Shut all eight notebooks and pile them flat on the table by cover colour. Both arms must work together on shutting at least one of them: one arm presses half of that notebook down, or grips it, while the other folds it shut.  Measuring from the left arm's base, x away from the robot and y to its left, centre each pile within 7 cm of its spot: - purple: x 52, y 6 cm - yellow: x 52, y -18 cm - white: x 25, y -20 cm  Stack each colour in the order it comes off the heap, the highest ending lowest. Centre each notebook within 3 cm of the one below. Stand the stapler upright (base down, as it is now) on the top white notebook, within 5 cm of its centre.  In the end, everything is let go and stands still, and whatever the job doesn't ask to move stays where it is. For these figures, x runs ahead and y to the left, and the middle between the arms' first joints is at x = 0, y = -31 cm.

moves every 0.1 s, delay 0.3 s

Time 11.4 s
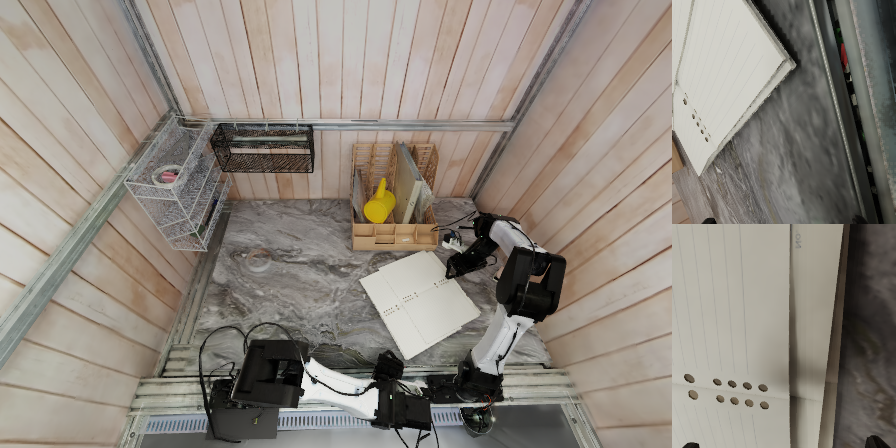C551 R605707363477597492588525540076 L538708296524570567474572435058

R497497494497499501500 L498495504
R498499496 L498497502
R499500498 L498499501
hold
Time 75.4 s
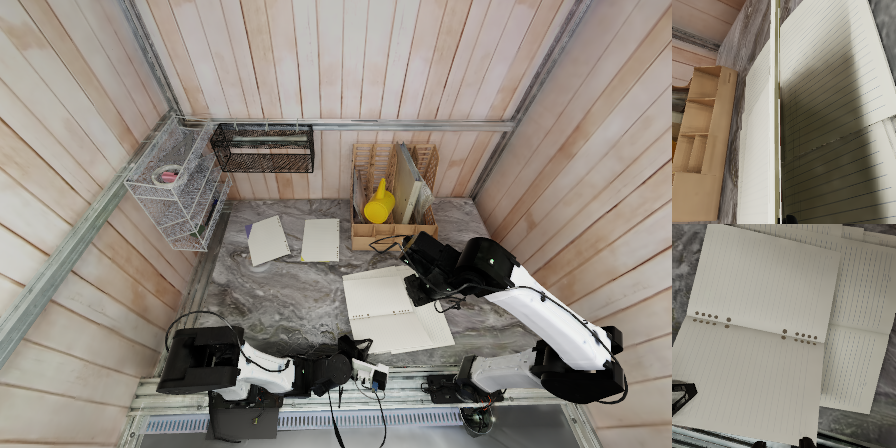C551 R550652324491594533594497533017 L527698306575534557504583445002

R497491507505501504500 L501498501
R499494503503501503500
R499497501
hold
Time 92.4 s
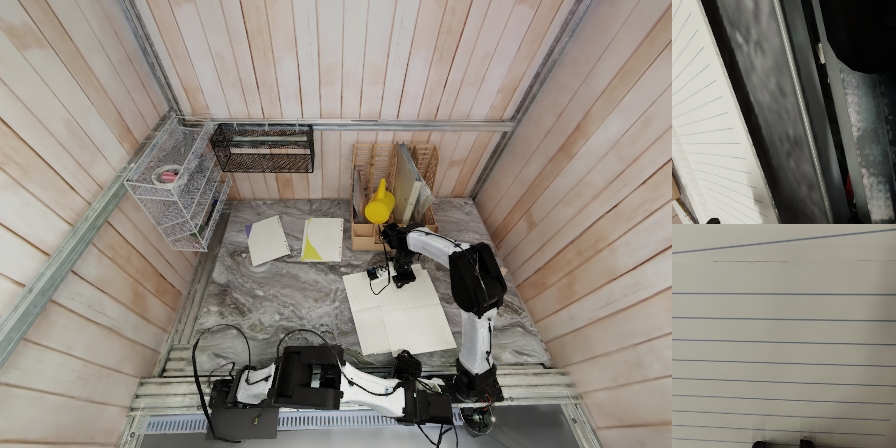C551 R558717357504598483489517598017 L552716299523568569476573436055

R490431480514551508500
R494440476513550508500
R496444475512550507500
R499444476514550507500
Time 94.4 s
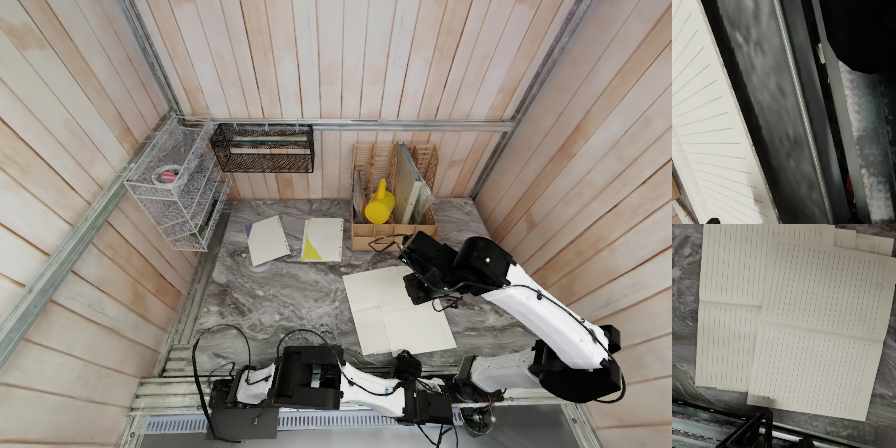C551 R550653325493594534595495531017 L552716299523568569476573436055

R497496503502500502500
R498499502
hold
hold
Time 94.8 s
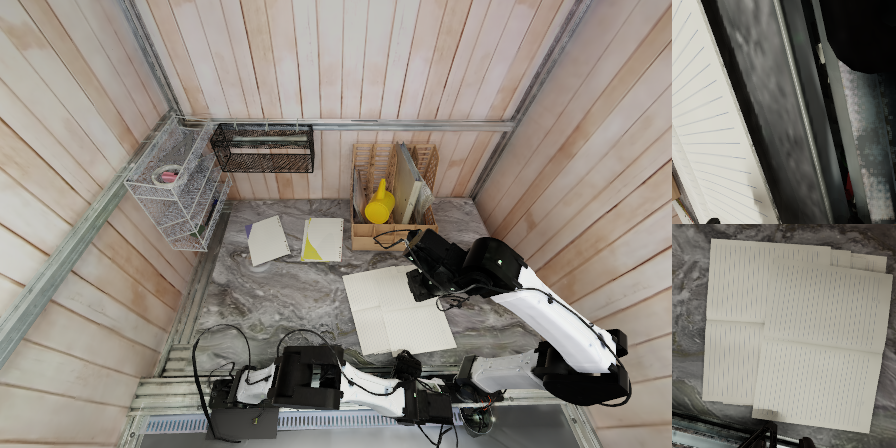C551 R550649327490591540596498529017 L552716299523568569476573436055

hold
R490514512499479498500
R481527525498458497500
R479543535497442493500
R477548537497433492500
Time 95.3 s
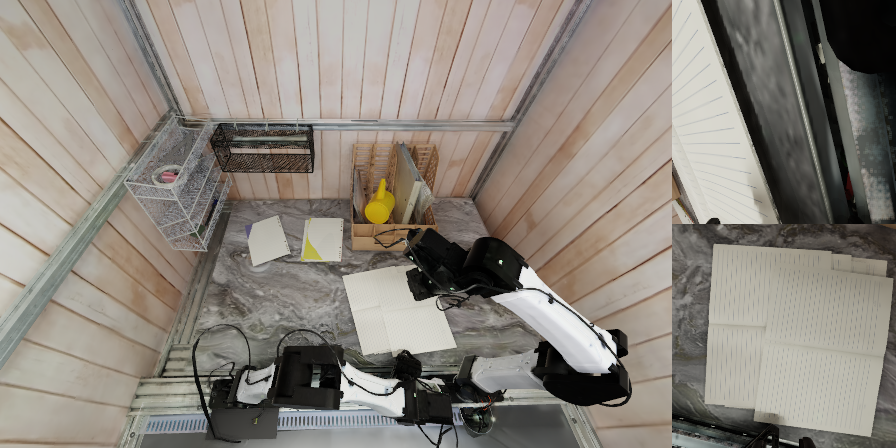C551 R550649328489591541595498530017 L552716299523568569476573436055

R481553537496436491500
R488555535494442490500
R494557532491448489500
R499558530489452489500
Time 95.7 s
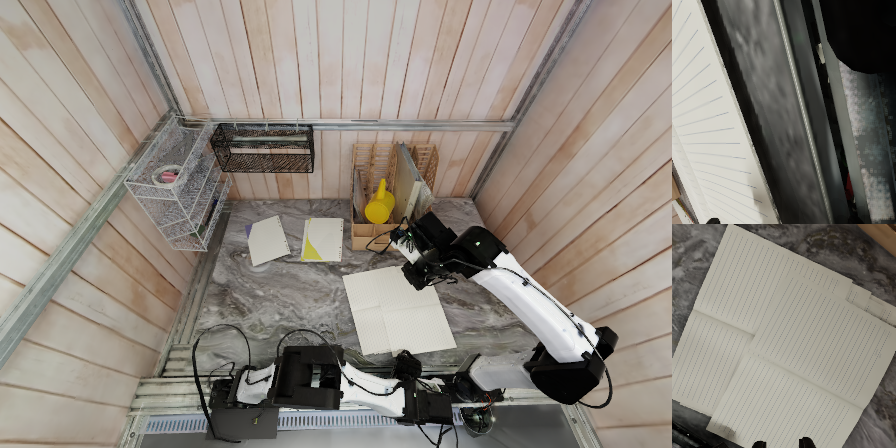C551 R550661340483594530575493566017 L552716299523568569476573436055

R501558529487453489500
R502553529487454490500
R501549530487456492500
R501550529486458492500
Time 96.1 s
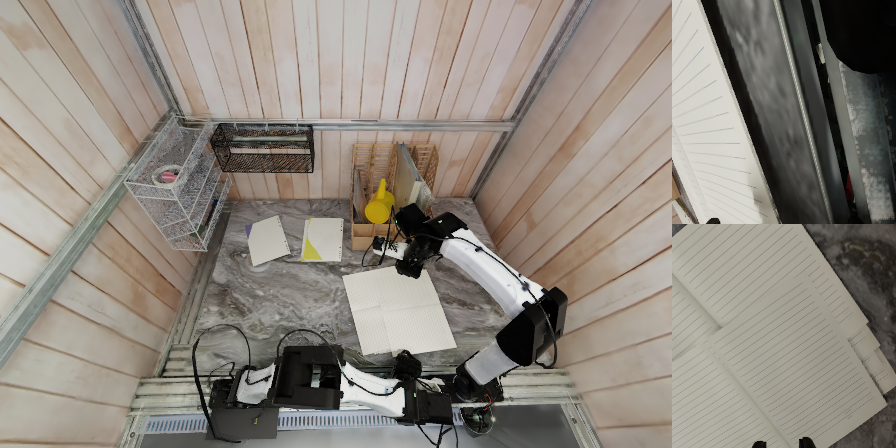C551 R551680353488599512538493592017 L552716299523568569476573436055

R500550530488465493500
R501552529489471493500
R505549514489483495500
R508545501489494496500
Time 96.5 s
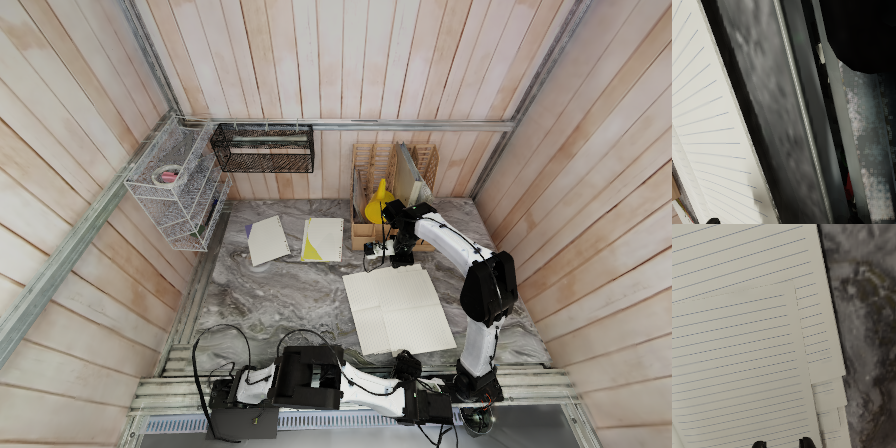C551 R551696368496600499500501600017 L552716299523568569476573436055

R508530491490499498500
R505518489492500499500
R502512487492499499500
R502512485492499499500
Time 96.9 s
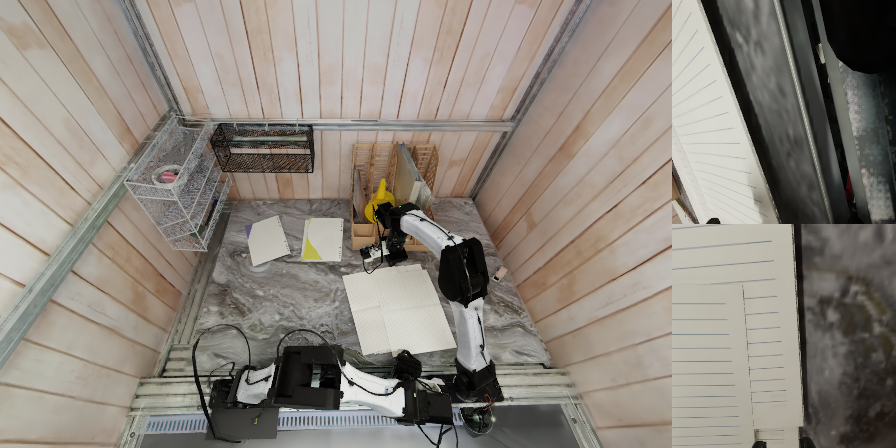C551 R552710376501600494485506599017 L552716299523568569476573436055

R502512485492499499500
R502512484492499499500
R501511485492499499500
R500507488493499500500
R500503491495499500500
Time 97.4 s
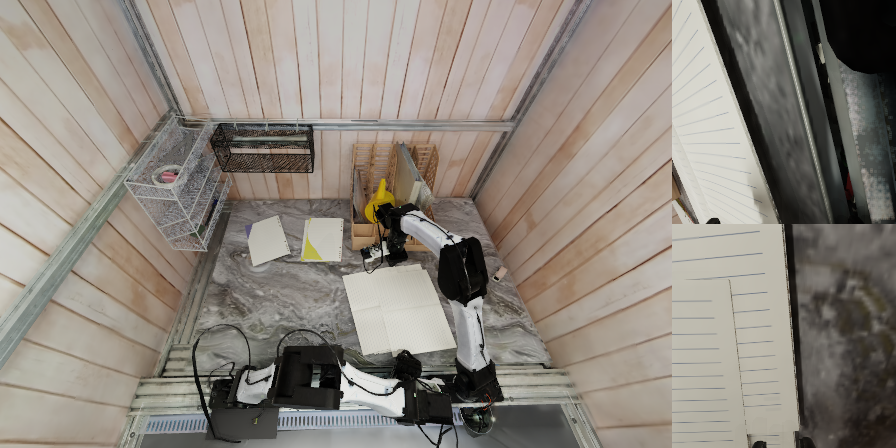C551 R552712377502600493486507599017 L552716299523568569476573436055

R499499494497499501500
R499497496
R499498498
R500498499
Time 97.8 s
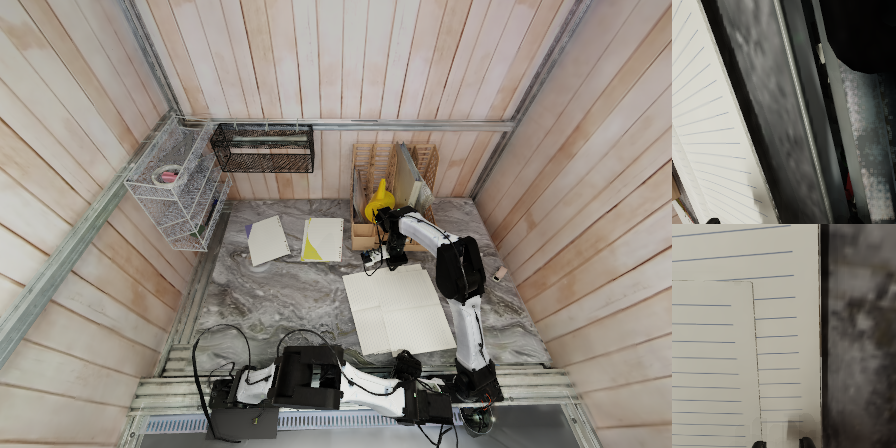C551 R553714374503599488485513598017 L552716299523568569476573436055

hold
hold
hold
R500498501
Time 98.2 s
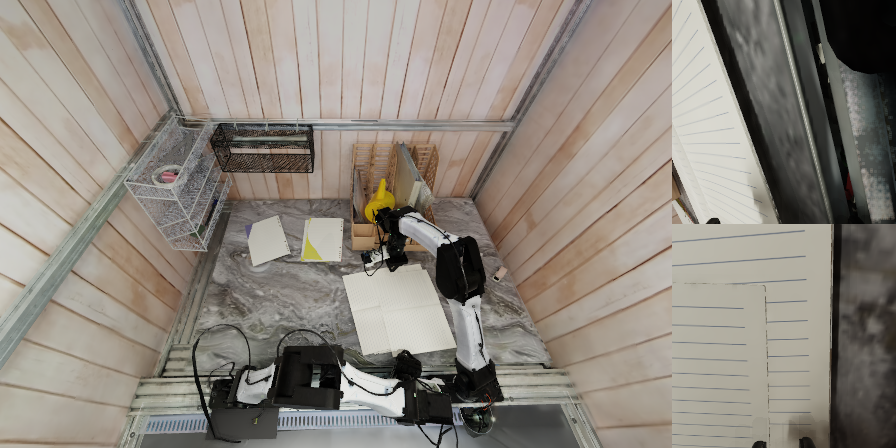C551 R553714373503599486485514598017 L552716299523568569476573436055

R500498501
R500498501
R500498501
R500498501
R499498501
R499498501
R500498501
R500498501
R507506499
R513515497501501500500
R512519498
R506516505504501501500
R501510509504501501500
R501511509503500500500
R501511504501500500500
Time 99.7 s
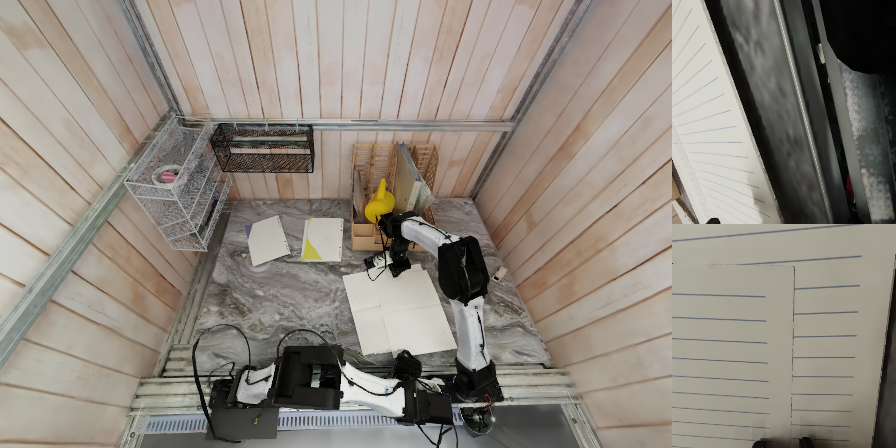C551 R556718370503599483485517597017 L552716299523568570476573436055

R501511500500500499500
R501511495498501499500
R501511491496501499500
R502511487495501499500
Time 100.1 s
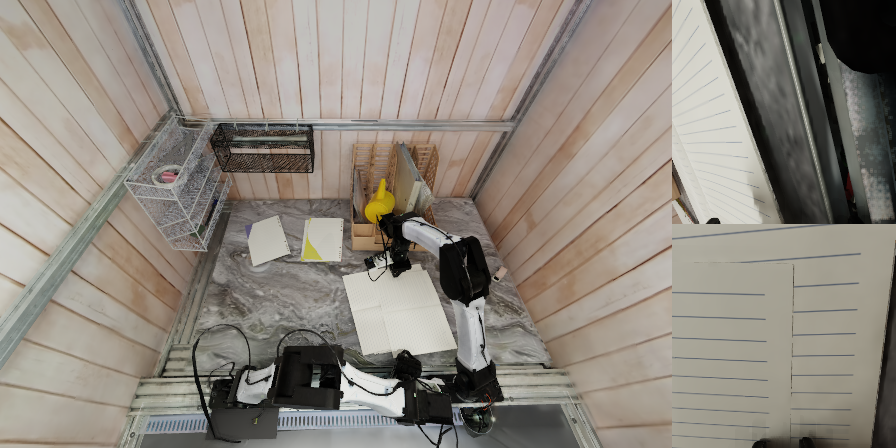C551 R556718370502599484485516598017 L552716299523568570476573436055

R502511483493501498500
R503511479493501498500
R503511476493501498500
R504511472493501498500
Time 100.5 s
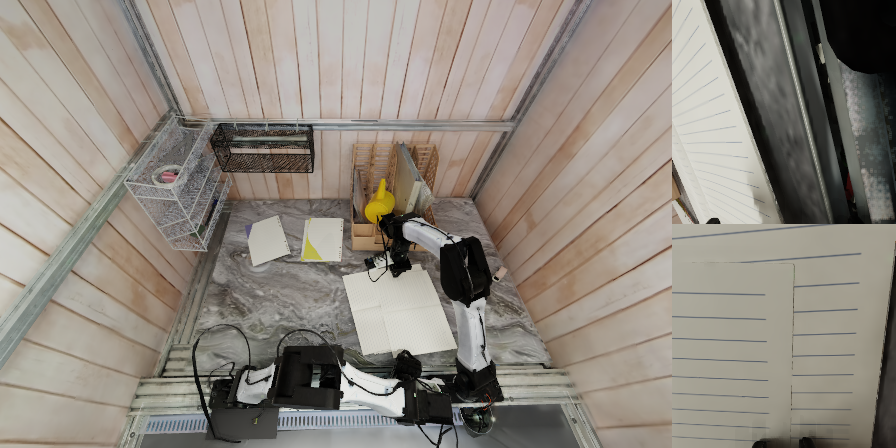C551 R556718370502599485485515598017 L552716299523568570476573436055

R503511472493501498500
R501510474494501498500
R500512476494501498500
R499513478495501498500
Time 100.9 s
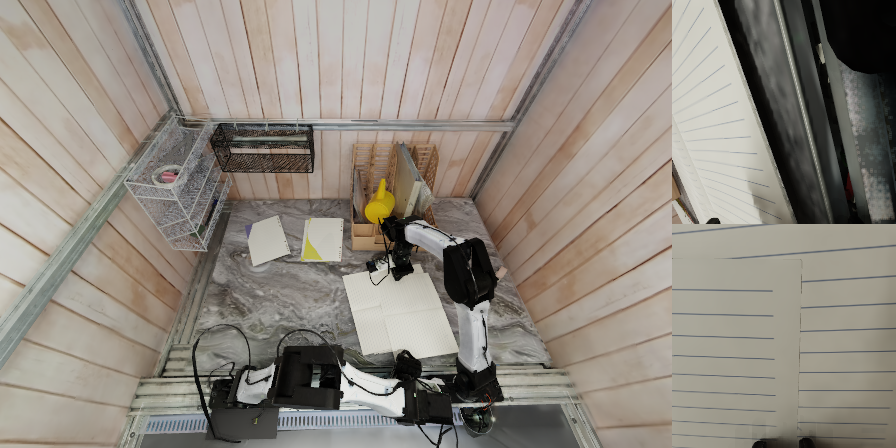C551 R557718366502599484485516598017 L552716299523568570476573436055

R499513479495501498500
R499512479494501498500
R499512478494500498500
R500511480494500498500
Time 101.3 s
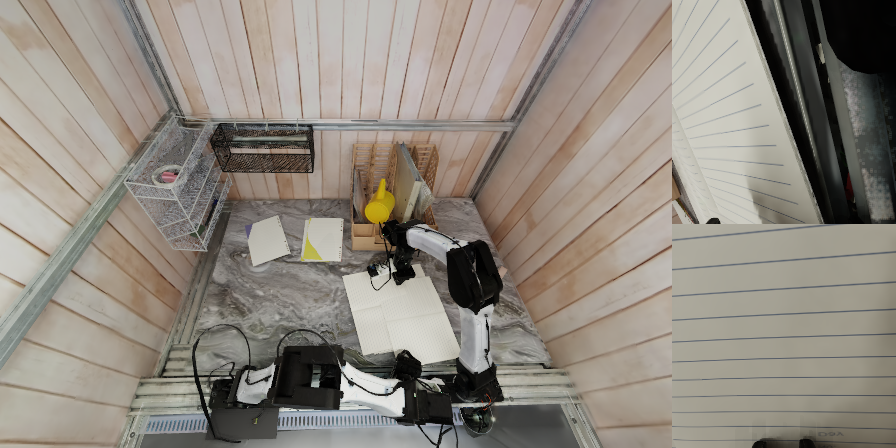C551 R557718362502599484486516598017 L552716299523568570476573436055

R500511482493500498500
R500511484493501498500
R500511486493501498500
R500511485493501498500
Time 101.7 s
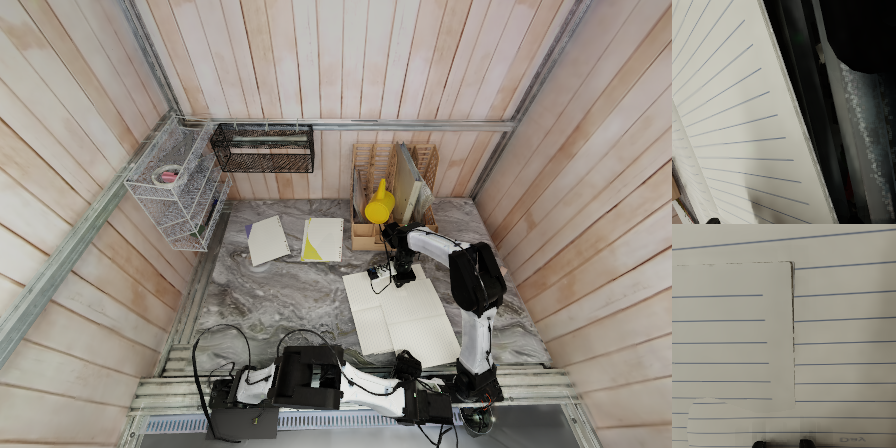C551 R557718360502599485485515598017 L552716299523568570476573436055

R500500500500500500500
hold
hold
hold
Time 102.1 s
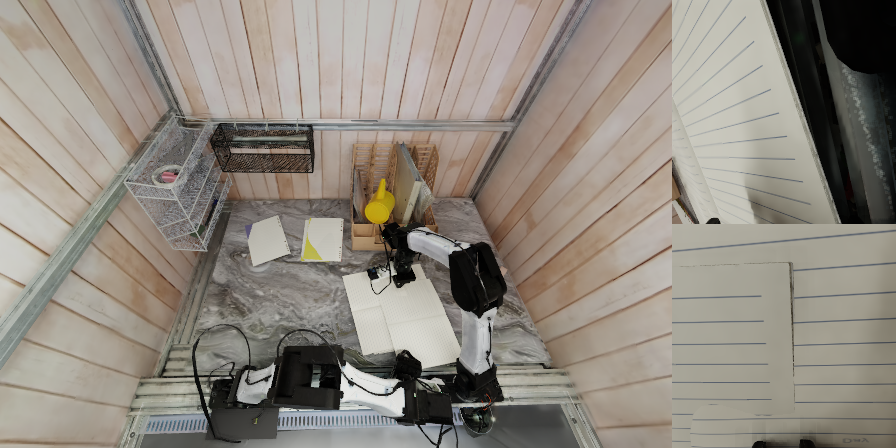C551 R557718359502599485486515598017 L552716299523568570476573436055

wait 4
L505488500501502496500
L509477500501503492500
L516461501503507482500
L524446501504510472500
L523441503504510468500
L522444504503510468500
L516458504502510471500
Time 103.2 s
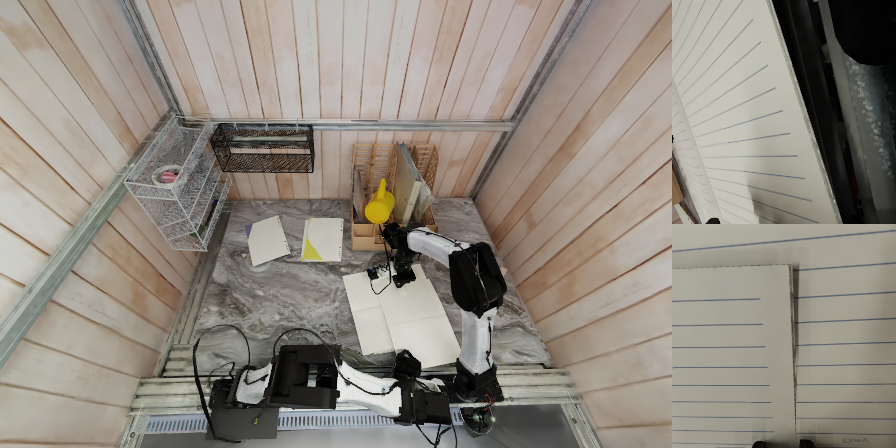C551 R557718359502599485486515598017 L552714299529566569477575438055

L511468504502510475500
L513471501501510475487
L516469499500511474487
L517472500500512474481
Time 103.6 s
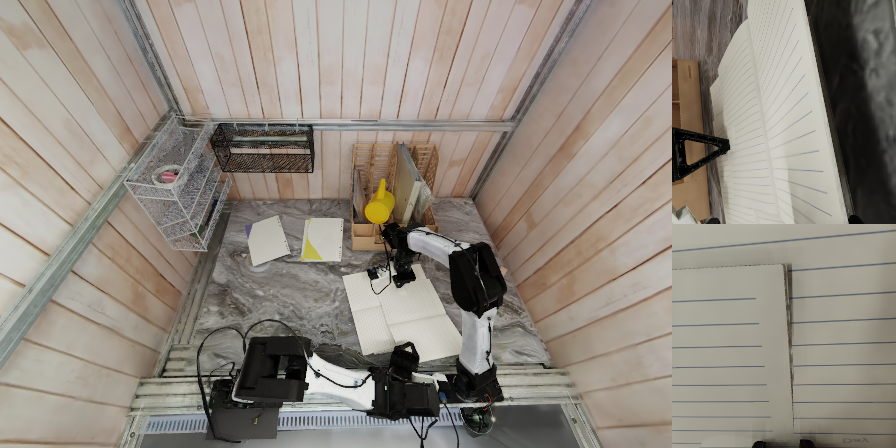C551 R557718359502599485486515598017 L554702301548553569492582443055

L516476502500512474488
L511488504500510481481
L506498504499508487487
R500475491499510500500 L504504498498506494476
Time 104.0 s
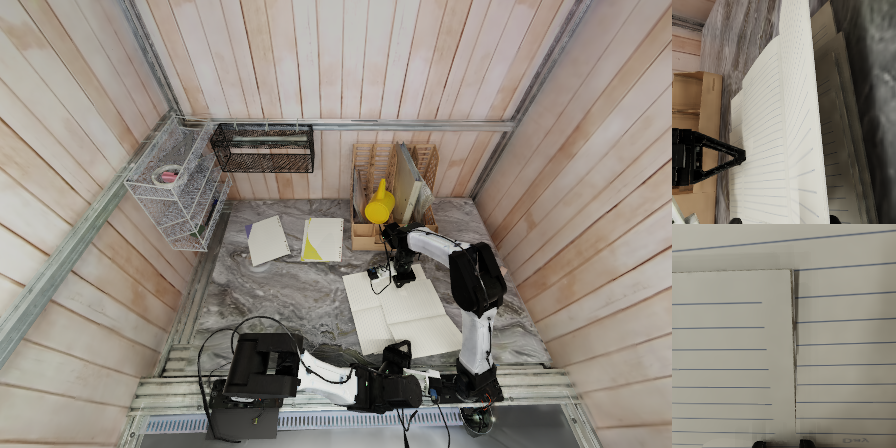C551 R557718359502599485486515598017 L553700304559543568501584446034

R500449483497519500500 L502511493498505499482
R496433479501535502500 L504510491498505500495
R492425477505546505500 L503505497
R491430479511551506500 L503503496499503499500
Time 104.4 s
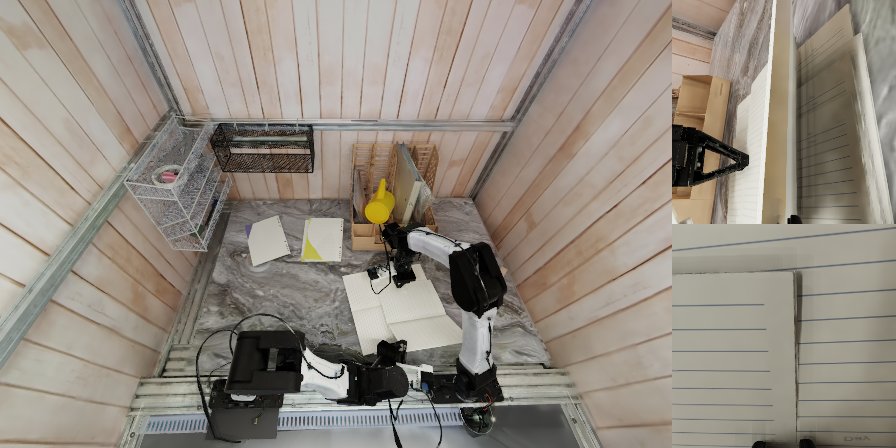C551 R557717359502599484489516598017 L552701306564538566506584446003

R493439477511552505500 L504502496499503498500
R497447474510551505500 L503496498499503498499
R498449476511551505500 L502490499499503498499
R501449477512551504500 L501485501499503498499
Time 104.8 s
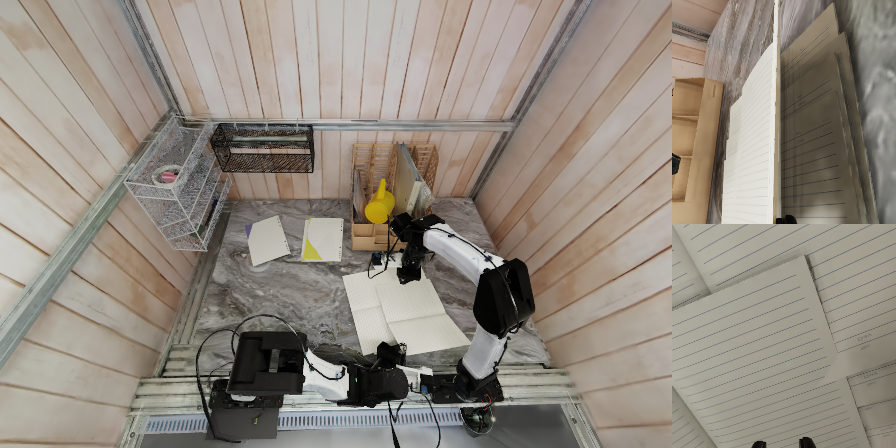C551 R556695352493599492526509596017 L551703305564539566504584445001

R505448478514552503500 L500479502499503498500
R508449480515551502500 L502478501498503496499
R510449483517551502500 L504481498498504496499
R510447487518549502500 L506487496498504496499
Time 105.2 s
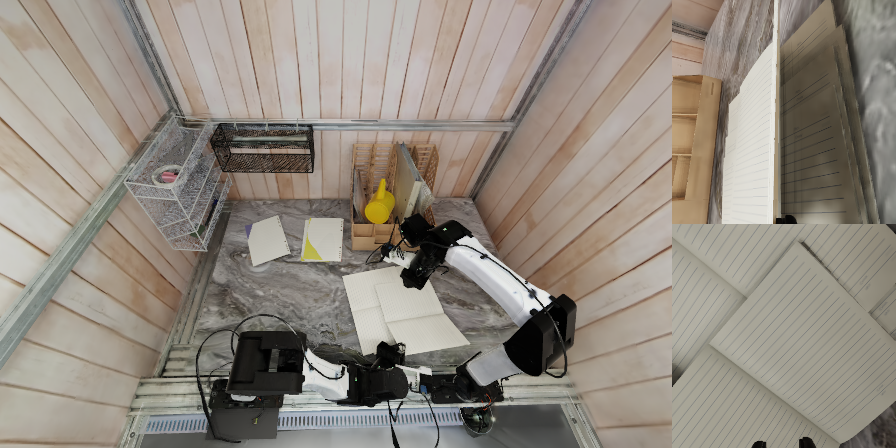C551 R555679341488599506564503576017 L551703306563541566503584446001

R510446490520548503500 L506490496498504496499
R494444491520531507500 L507489496498504496499
R479444491519515511500 L507488496498504495499
R482458499516508510500 L507489496499504496499
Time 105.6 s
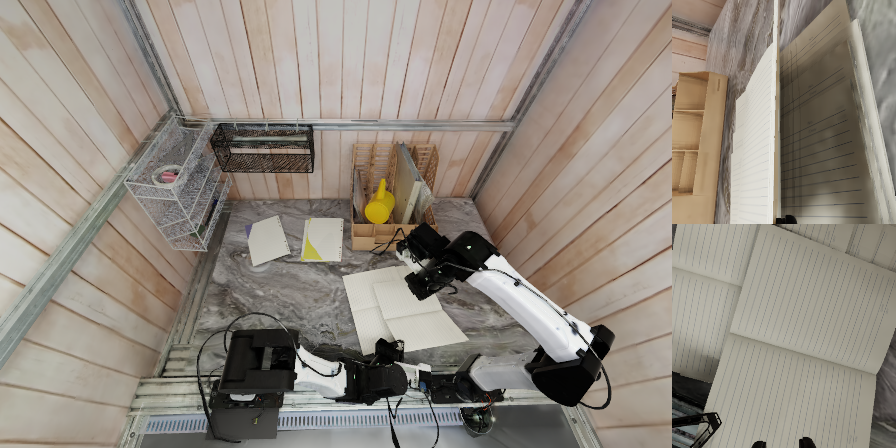C551 R555665330493598521589496545017 L550700307562541567503584446001

R492473507512507507500 L506490497499503496499
R500487512508508504500 L505493498500502497499
R500488513508507503500 L503495499
R499488514508506504500 L502496500
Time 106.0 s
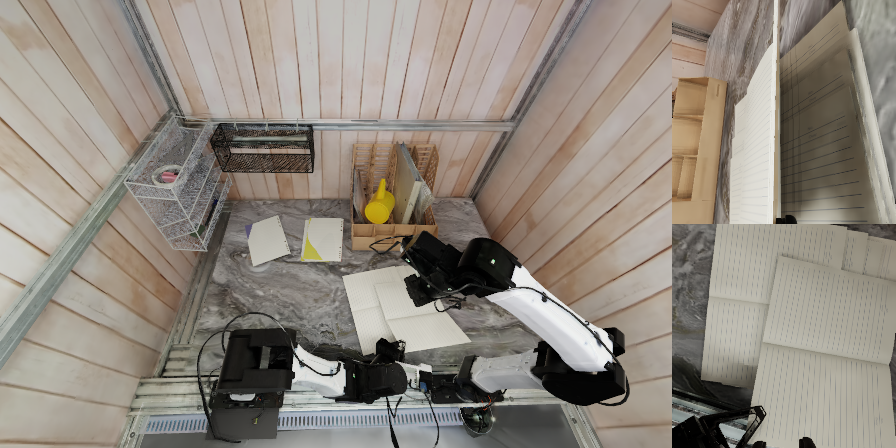C551 R550652324490594533593498536017 L550699306565541565503583445001

R498488514508505504500 L501497500
R497489512507504504500 L501498500
R496490510506503504500
R497494507504502503500
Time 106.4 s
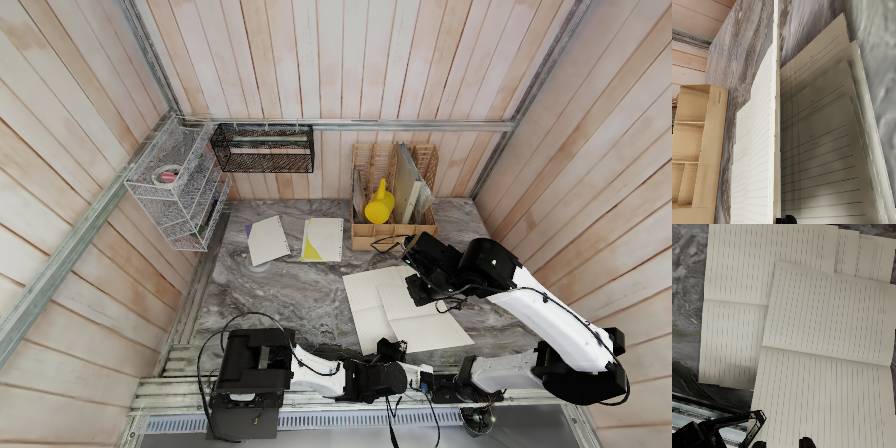C551 R551652324491593534595497532017 L551698306566540563503583444001

R498497504502501502500
R499499502
hold
hold
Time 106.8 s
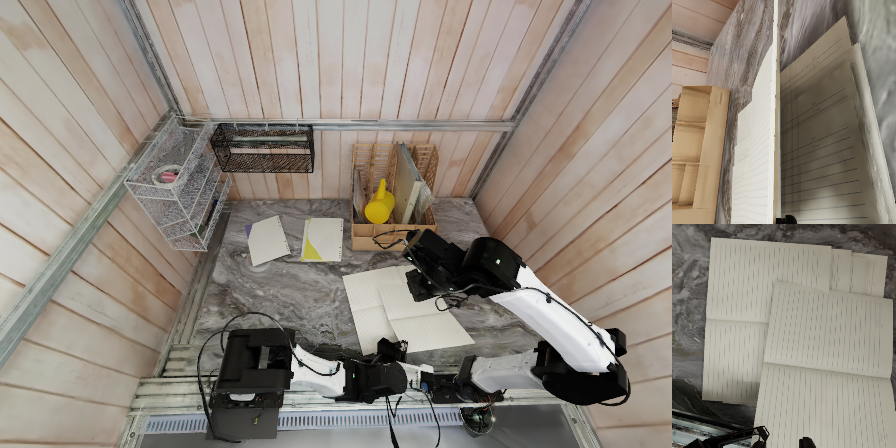C551 R550650327490591540596498529017 L551698306567539563504583444001

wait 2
L484483505504492505499
L468465510508484510499
L450454515510474509499
L439453515510468506499
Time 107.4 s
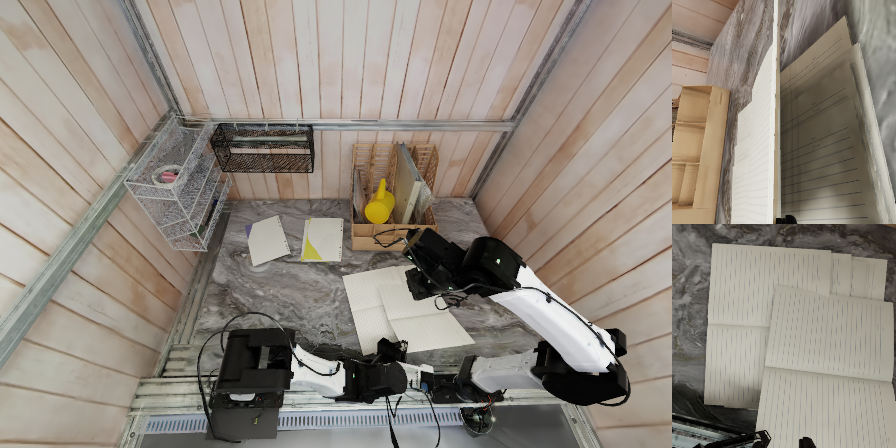C551 R550649327490591540596498529017 L551698306566540564504583445001

L437475511507470505499
L440493508505472505499
L447503506503477504499
L453502504502480502499
